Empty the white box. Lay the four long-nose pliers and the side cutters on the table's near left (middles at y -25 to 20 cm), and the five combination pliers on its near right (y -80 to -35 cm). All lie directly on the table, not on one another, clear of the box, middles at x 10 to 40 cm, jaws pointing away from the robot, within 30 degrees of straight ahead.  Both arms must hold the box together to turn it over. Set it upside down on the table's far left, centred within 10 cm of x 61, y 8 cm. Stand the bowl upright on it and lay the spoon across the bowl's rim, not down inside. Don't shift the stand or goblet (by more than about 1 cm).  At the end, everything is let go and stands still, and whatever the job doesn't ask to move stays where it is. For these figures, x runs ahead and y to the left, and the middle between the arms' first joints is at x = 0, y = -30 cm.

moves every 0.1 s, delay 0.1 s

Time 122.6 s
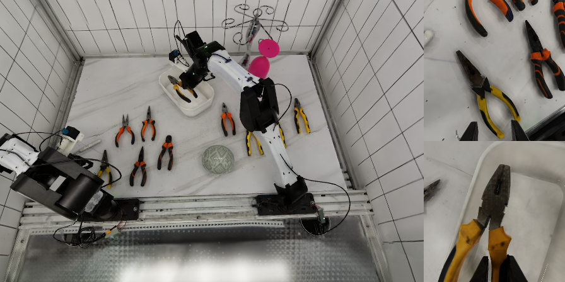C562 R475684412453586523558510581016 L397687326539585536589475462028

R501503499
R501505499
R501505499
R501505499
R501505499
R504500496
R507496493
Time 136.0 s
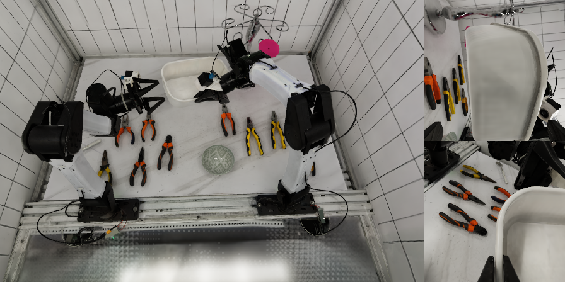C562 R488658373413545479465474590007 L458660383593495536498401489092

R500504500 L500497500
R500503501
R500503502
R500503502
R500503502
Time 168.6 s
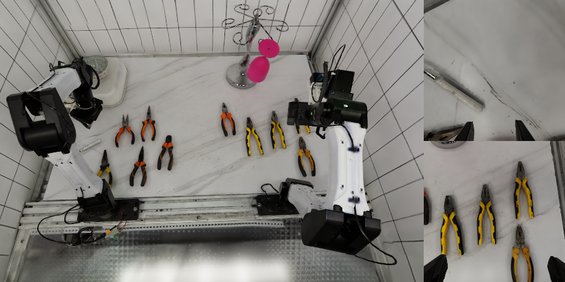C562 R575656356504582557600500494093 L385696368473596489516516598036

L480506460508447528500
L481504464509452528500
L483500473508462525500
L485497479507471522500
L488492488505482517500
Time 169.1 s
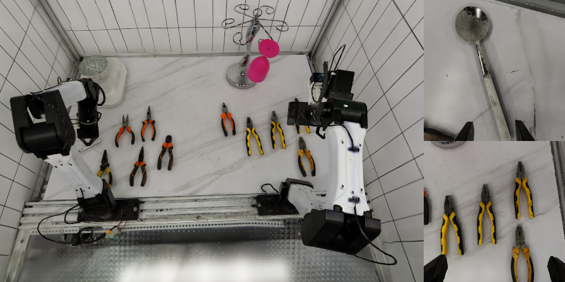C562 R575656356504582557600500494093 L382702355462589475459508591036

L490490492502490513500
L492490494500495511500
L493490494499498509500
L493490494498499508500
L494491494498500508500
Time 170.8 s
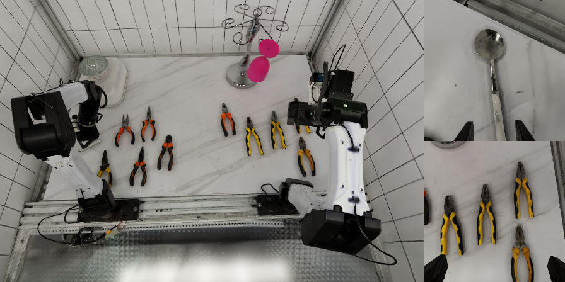C562 R575656356504582557600500494093 L380700352454584472451501587036

L489525499
L487528499
L486529499
L489524502
L491518505
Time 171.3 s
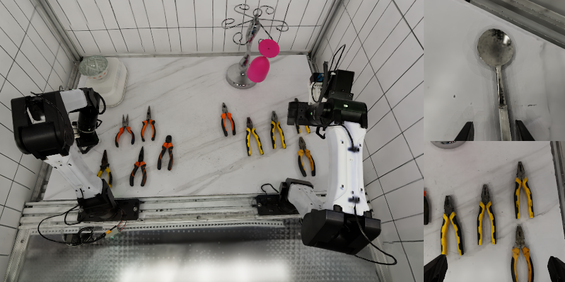C562 R575656356504582557600500494093 L377706350455585472450502587036

L493512506
L495510504
L495509502
L496509501
L496509500
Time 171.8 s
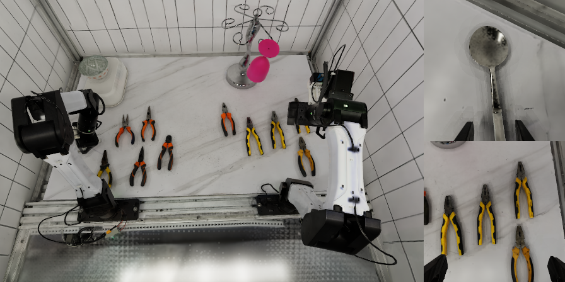C562 R575656356504582557600500494093 L376708351454585474451500587036

L497508500
L498504500
L499501501
hold
hold
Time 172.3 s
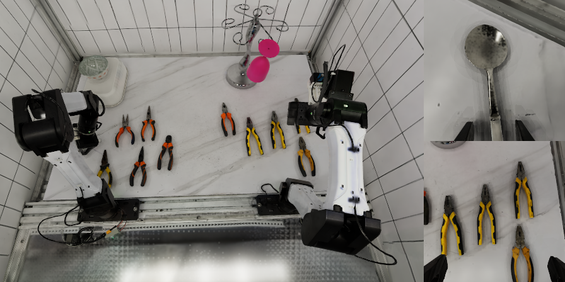C562 R575656356504582557600500494093 L375710351454585473451501587036

hold
L499499500500499500464
L499498500500499500464
L498499500500499500485
L499500500500500500492
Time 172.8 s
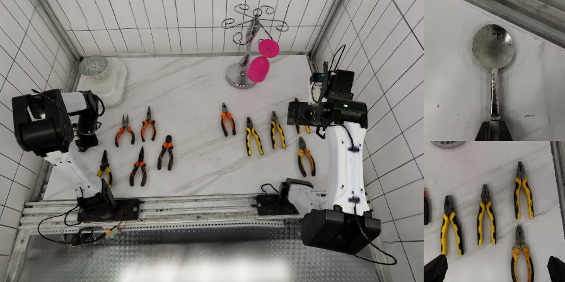C562 R575656356504582557600500494093 L375710351454585473451501587008

L500499501500500500492
L500499501500500500492
L501497501
L501494502
L502484508
L502474514
L504466520
L505465519
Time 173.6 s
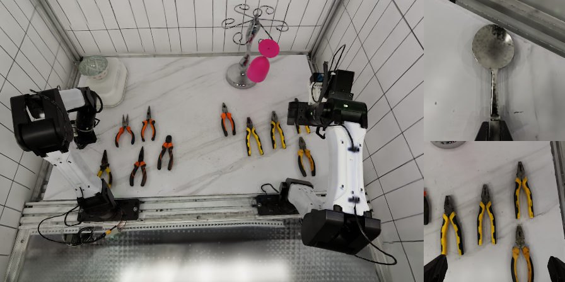C562 R575656356504582557600500494093 L374706354454585474450499587008

L508475509
L508485501497499498492
L507494494496499498492
L506496495497499498492
L505497499
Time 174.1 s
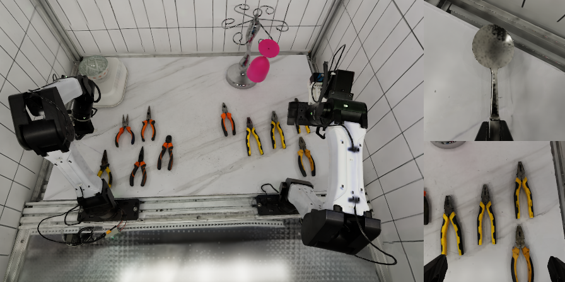C562 R575656356504582557600500494093 L374699358453585474451500587008

L505497500
L505497501
L505497501
L505498502
L504499501
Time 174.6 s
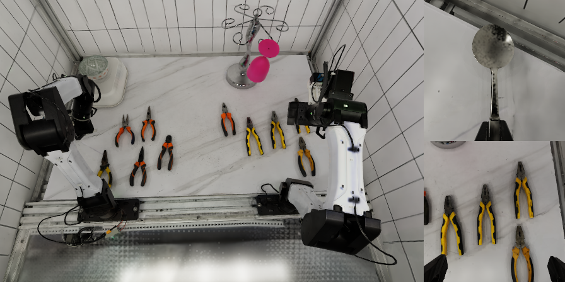C562 R575656356504582557600500494093 L375698358454584473450500587008

L503500500
L502501499
hold
hold
hold
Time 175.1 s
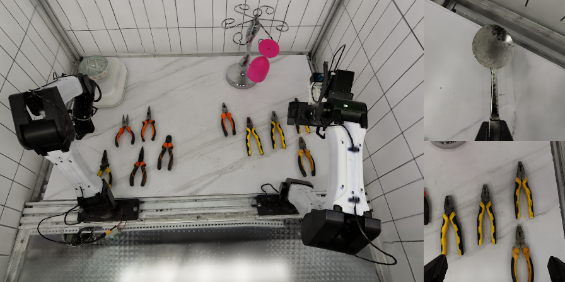C562 R575656356504582557600500494093 L375698358455585473450501587008

hold
L502496501500504500492
L503493501500507501492
L507483503500516501492
L510473505501524501492
L513461509502534501492
L513454514502541502492
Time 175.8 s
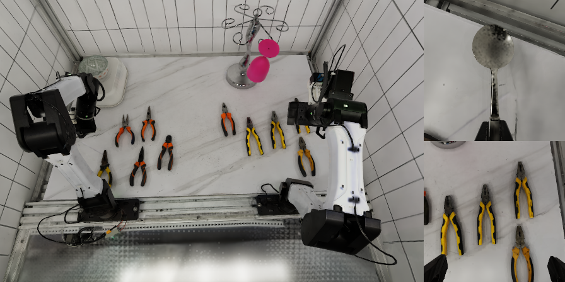C562 R575656356504582557600500494093 L379694359453586479463502593008

L511455522501546503492
L510459529500548504492
L506463541500549504492
L505464552502549504492
L503464567504549503492
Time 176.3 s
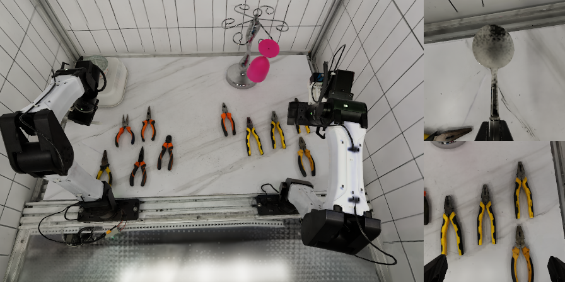C562 R575656356504582557600500494093 L385679368450586507521504598008

L503465575505549502492
L501470582505547502492
L498478586504546502492
L495484587504543501492
L495484587506541501492
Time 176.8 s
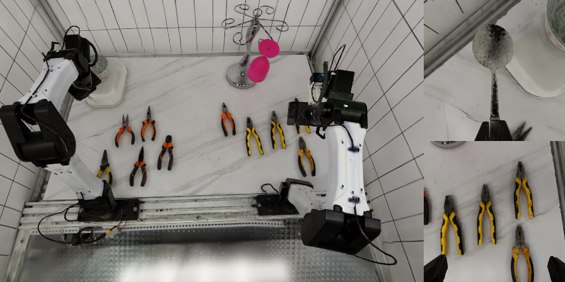C562 R575656356504582557600500494093 L385671394463588531569503573008

L495483586507539501492
L495483584507537501492
L496487573507532502492
L496493560505528501492
L498500539503521501492
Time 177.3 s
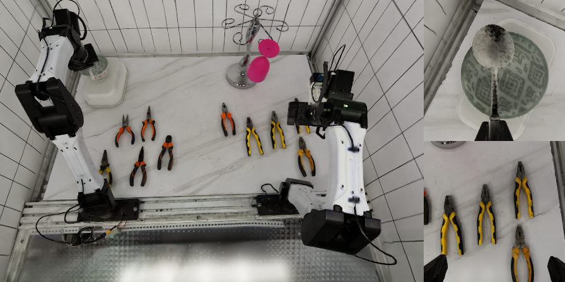C562 R575656356504582557600500494093 L382670424480587545591500540008

L497500529504516501492
L497499516504510501492
L496495513505507501492
L495491512507504501492
L494490513507503501492
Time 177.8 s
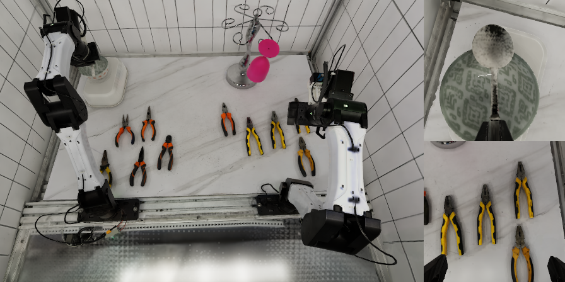C562 R575656356504582557600500494093 L383673428486588545596500529008

L493490513507502501492
L493490513507501501492
L492490513507501501492
L493491512507501501492
L495493511506501501492
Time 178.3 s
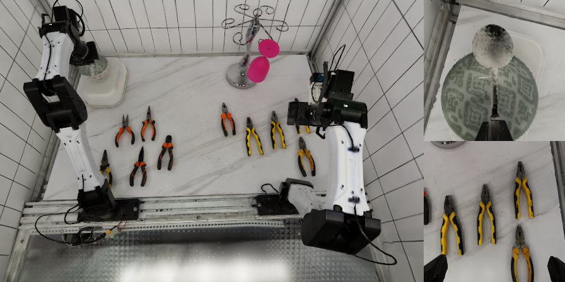C562 R575656356504582557600500494093 L382672429486588546596500528008

L498495508505501501492
L501497505
L501499502
L501501499
L502502497
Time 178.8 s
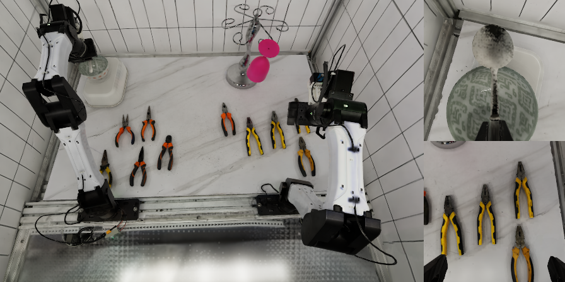C562 R575656356504582557600500494093 L380670432486584552596500527008

L502502497
L502501497
L501498498
L501497499
L501496499
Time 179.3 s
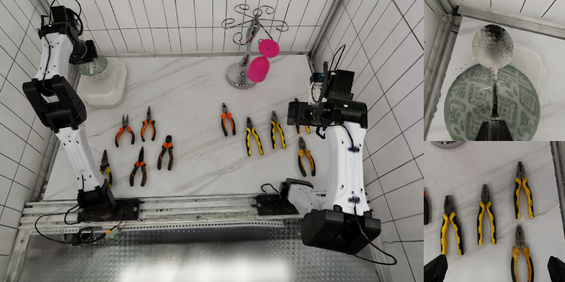C562 R575656356504582557600500494093 L380672431486585550596500527008

L501496499
L500496499
L500496499
L500496499
L500496499
L500496499
L500496499
L500496499
L499500499
L498504499
L498512500499500500492
L497517502
L497518504
L497518504
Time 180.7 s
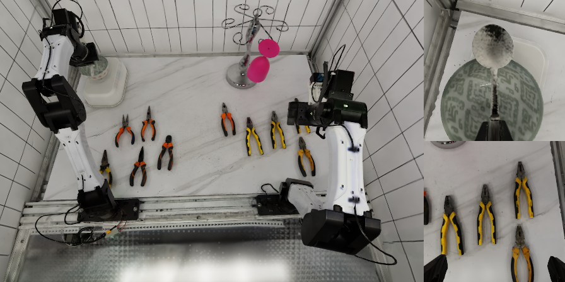C562 R575656356504582557600500494093 L381675430487586548596500527008

L496510505
L496503505503500501492
L497502503502500501514
L497502502501500500506
L497501501
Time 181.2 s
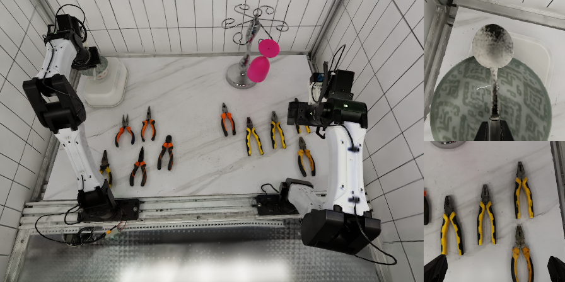C562 R575656356504582557600500494093 L381679430487586549596500527017

L497501502
L497501501
L497501501
L497501501
L499502501500501500514
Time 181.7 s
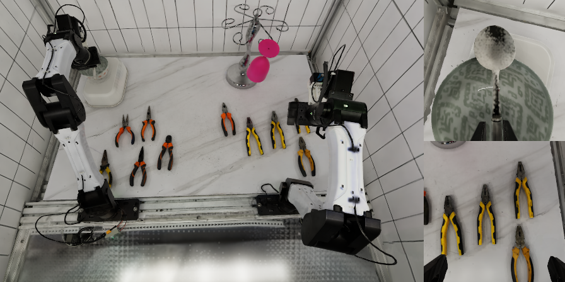C562 R575656356504582557600500494093 L380678431486586550596500527014

L500502500500501500514
L501502500500501500508
L501502500
hold
hold
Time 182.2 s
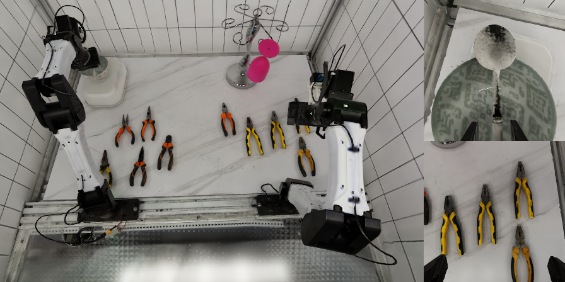C562 R575656356504582557600500494093 L380679431487586550596499526027

L500497499
L501494498
L501485495
L502476492
L504465482
L507456473
L511456456500501500500
L515463442499502500500
L519478430497504500500
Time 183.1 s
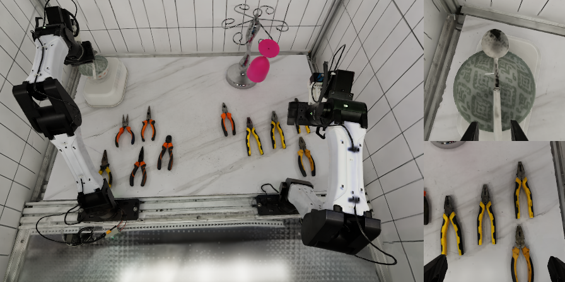C562 R575656356504582557600500494093 L383663419486584553597499526027

L520487428498504500500
L522492428499506500540
L523491432500507500540
L525490435502508500540
L526492435502509500527
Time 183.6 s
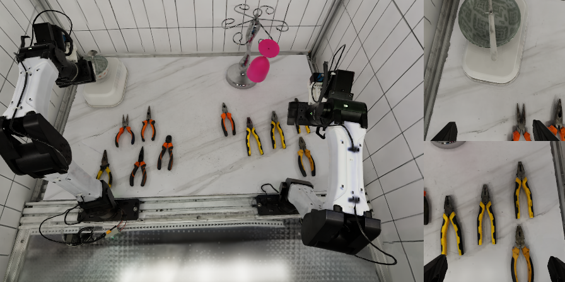C562 R575656356504582557600500494093 L392657389490584553598500520075

L529497433500510500518
L530499431499511500505
L529502437497511500500
L527505442496511499500
L521508457495508499500
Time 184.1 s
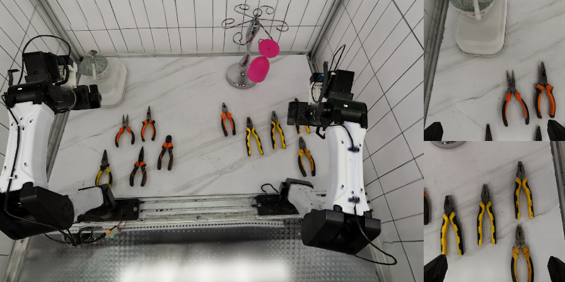C562 R575656356504582557600500494093 L401652365494580560599501510093

L517511468493507499500
L511512482493504499500
L507512491493503499500
L504512496494502499500
L504510497494502499500
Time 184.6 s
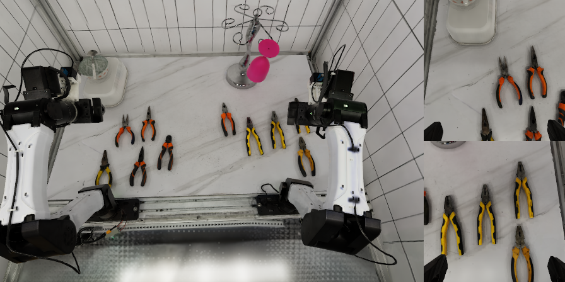C562 R575656356504582557600500494093 L405652356497580560600501504093

L504509498495501499500
L504508498495501499500
L503507499496501499500
L501506499497500499500
L500503499
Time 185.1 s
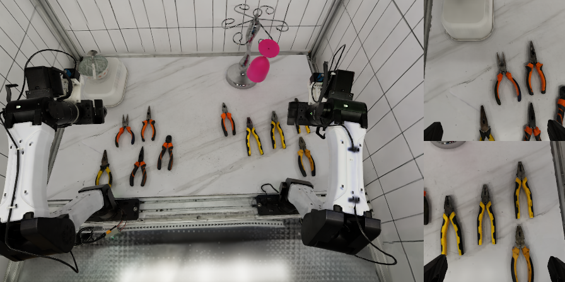C562 R575656356504582557600500494093 L406653355498582557600500503093

hold
hold
hold
hold
hold
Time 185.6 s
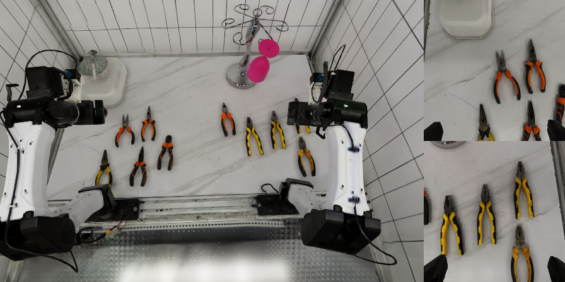C562 R575656356504582557600500494093 L407654355499583556600500503093

hold
hold
hold
hold
hold
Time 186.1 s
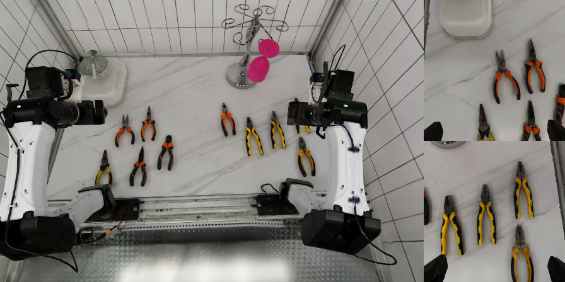C562 R575656356504582557600500494093 L407654355499583556600500503093

hold
hold
hold
hold
hold
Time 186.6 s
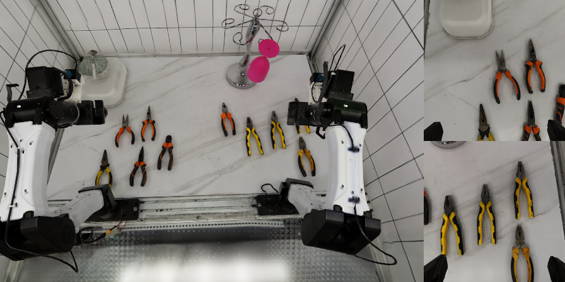C562 R575656356504582557600500494093 L407654355499583556600500503093

done
